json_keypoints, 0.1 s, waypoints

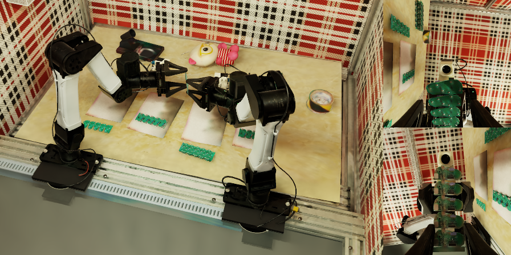R 268 -26 172, 25 96 -7, -11 -4 -99, 36. L 308 11 169, 34 -94 -2, 10 2 99, 58. Camera -705 -290 1068, 66 18 -73, 26 -97 0
{"right": {"points": [237.5, -141.8, 179.5, 271.2, -25.0, 199.4, 264.8, -27.0, 143.9]}, "left": {"points": [267.3, 123.9, 171.2, 312.0, 11.7, 207.5, 304.0, 10.4, 130.3]}}

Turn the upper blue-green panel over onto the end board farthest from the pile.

{"right": {"points": [236.9, -141.7, 178.9, 270.6, -25.2, 195.7, 265.4, -26.9, 147.2]}, "left": {"points": [260.2, 138.8, 171.8, 305.6, 26.9, 208.4, 298.5, 25.7, 130.8]}}
